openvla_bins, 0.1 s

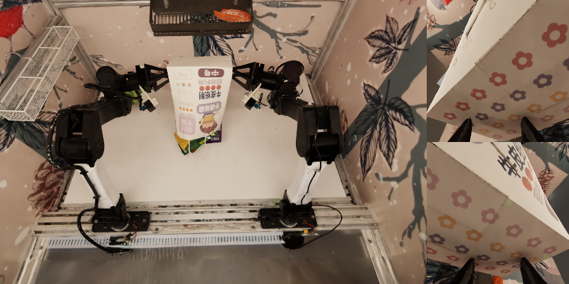R 78 -243 787, -97 -22 3, 0 -14 -99, 50. L -164 -233 776, 98 -18 -1, 3 10 99, 50. Camera 855, -2 -52 -85

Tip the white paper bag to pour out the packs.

128 120 128 127 128 129 138 128 121 128 127 128 128 140
